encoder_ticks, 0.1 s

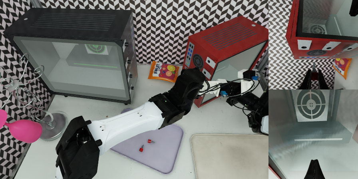R joints -17 112 49 55 -47 -5, 489 -321 152, 86 50 -11, 50 -86 -2, 0. L joints -54 126 107 7 -29 76, 443 -169 272, 89 -41 -19, -24 -6 -97, 13. Camera 2 -2 725, 62 9 -78, 5 -100 -8
1851,3320,2604,2673,1513,1992,0,1432,3477,3264,2131,1713,2912,13

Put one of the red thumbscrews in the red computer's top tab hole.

1851,3320,2604,2673,1513,1992,0,1428,3474,3274,2149,1717,2913,6
